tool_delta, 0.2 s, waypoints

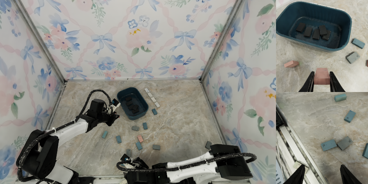R -42 825 172, -56 73 39, 58 1 82, 63. L -135 799 464, 52 68 52, 71 -1 -70, 23. Camera 907, 0 78 63, 100 0 0

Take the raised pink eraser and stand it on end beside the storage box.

R487479495480488522501 L487474513520483479488
